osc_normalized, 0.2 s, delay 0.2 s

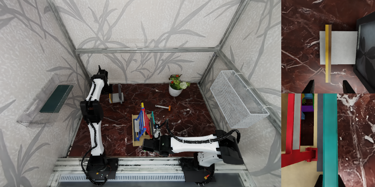R 125 -46 94, 49 4 -87, 7 -100 -1, 16. L 510 328 134, 27 2 -96, 16 -99 3, 39. Camera -119 46 888, 64 1 -77, 0 -100 -1

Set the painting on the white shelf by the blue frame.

[0.000, 0.000, 0.000, 0.000, 0.000, 0.000, 0.84, 0.012, 0.004, -0.086, -0.006, 0.002, -0.006, 0.15]
